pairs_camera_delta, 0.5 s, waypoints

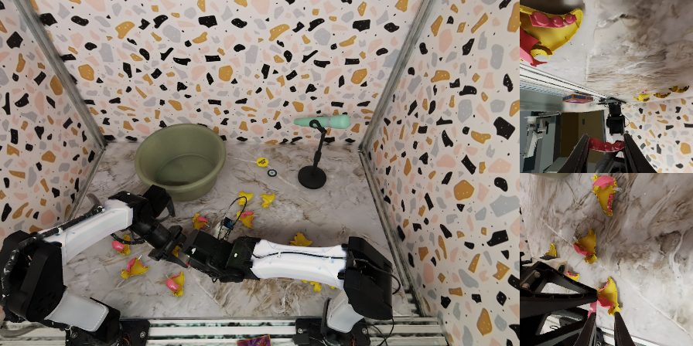R -163 238 766, -50 21 84, 78 53 34, 16. L -207 244 781, 64 69 35, 46 -70 54, 31. Camera 876, 3 -65 -76

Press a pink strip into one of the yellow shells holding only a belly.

R: position x=+115 y=-81 z=+138 rotation rx=-0.3 ry=+15.4 rz=-21.8 grip=+33 | L: position x=-146 y=-33 z=+62 rotation rx=+4.7 ry=-21.3 rz=+18.4 grip=-31
